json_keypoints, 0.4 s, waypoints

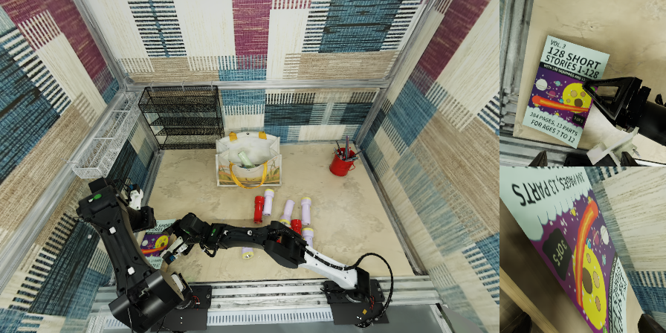R 200 379 43, 11 87 -47, 47 37 80, 80. L 182 406 221, 24 0 -97, 21 -98 5, 56. Camera -117 58 880, 63 -1 -78, -3 -100 -2
{"right": {"points": [185.8, 274.3, 100.2, 176.1, 360.6, 3.4, 222.9, 397.8, 83.4]}, "left": {"points": [153.4, 405.9, 337.7, 189.5, 369.4, 222.8, 173.8, 443.4, 219.3]}}

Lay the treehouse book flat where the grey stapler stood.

{"right": {"points": [186.4, 257.5, 119.3, 174.9, 348.5, 27.2, 223.1, 381.7, 108.3]}, "left": {"points": [146.8, 404.5, 343.8, 181.3, 374.2, 226.8, 162.6, 446.7, 226.4]}}
